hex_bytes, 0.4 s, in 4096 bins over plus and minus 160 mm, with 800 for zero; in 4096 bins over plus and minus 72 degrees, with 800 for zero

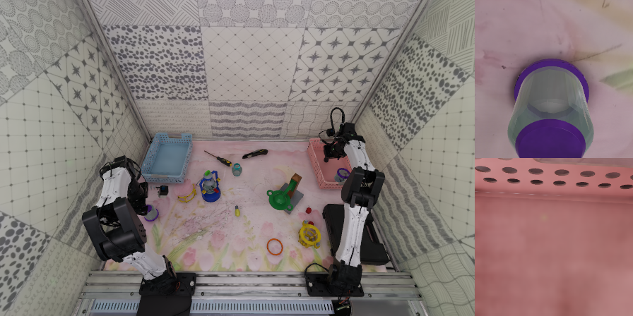R 489 816 694, 1 89 46, 100 -5 8, 14. L -380 778 380, -1 100 0, 26 0 -97, 77. Camera 886, 1 77 63, 100 -1 0

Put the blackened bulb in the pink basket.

8018027FF8067FC803EBC8008008008008008002D9
